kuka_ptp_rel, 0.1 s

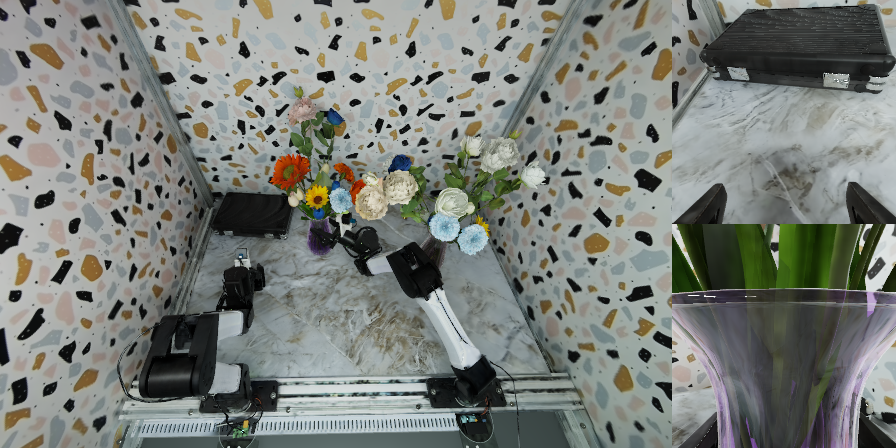R joints 31 153 95 81 -33 13, 496 100 147, 38 86 33, 92 -40 0, 75. L joints 0 81 16 39 -11 2, 353 339 85, 89 19 -41, 17 -98 -10, 71. Camera -130 61 881, 64 -2 -76, -2 -100 1

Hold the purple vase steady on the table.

R: PTP_REL {A1 1.75, A2 -0.62, A3 -1.03, A4 -0.22, A5 4.37, A6 -1.77}
R: GRIP(70.5)
L: PTP_REL {A1 1.95, A2 -4.31, A3 0.47, A4 -3.84, A5 3.85, A6 2.68}
L: GRIP(70.2)
